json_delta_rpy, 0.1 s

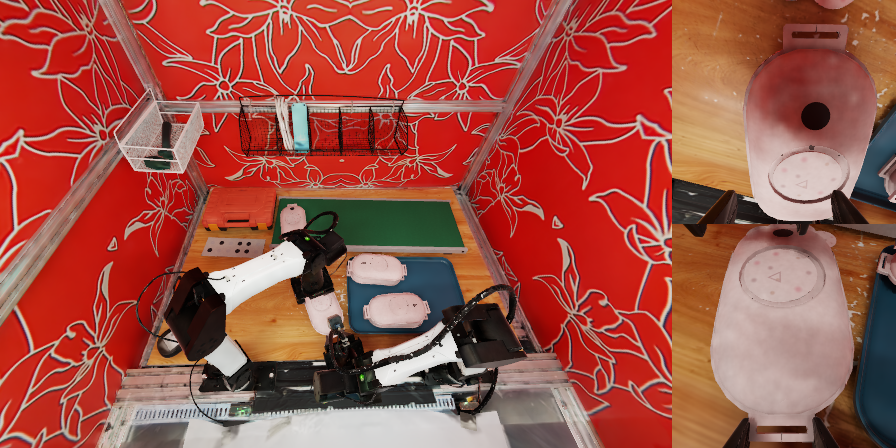R 85 40 56, 75 28 -59, 36 -93 1, 37. L 184 99 115, 1 -2 -100, 36 -93 2, 59. Camera -150 61 856, 63 -4 -78, -3 -100 2

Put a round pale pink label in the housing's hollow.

{"right": {"position": {"x": 0.5, "y": 0.3, "z": 5.9}, "rotation": {"roll": 0.1, "pitch": -0.3, "yaw": 0.2}, "grip": 0.27}, "left": {"position": {"x": -2.9, "y": 13.9, "z": 0.3}, "rotation": {"roll": 0.0, "pitch": 0.0, "yaw": -1.7}, "grip": 0.33}}
